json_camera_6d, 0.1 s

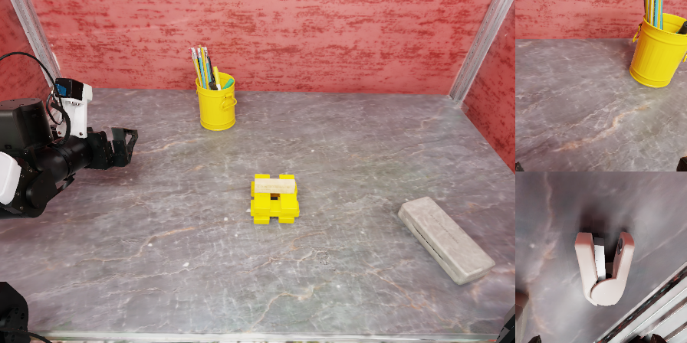R 446 141 468, -5 76 65, 60 54 -58, 61. L -278 -70 622, 22 -41 89, 98 7 -21, 90. Camera 495, 2 -73 -68
{"right": {"position": [0.446, 0.141, 0.468], "rotation": [0.796, -0.364, 0.484, 0.604, 0.543, -0.584], "gripper": 0.061}, "left": {"position": [-0.278, -0.070, 0.622], "rotation": [-0.020, -0.910, -0.414, 0.976, 0.073, -0.206], "gripper": 0.090}}

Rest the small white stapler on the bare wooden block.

{"right": {"position": [0.462, 0.141, 0.471], "rotation": [0.818, -0.374, 0.437, 0.575, 0.567, -0.590], "gripper": 0.062}, "left": {"position": [-0.278, -0.070, 0.622], "rotation": [-0.019, -0.910, -0.415, 0.976, 0.073, -0.206], "gripper": 0.090}}
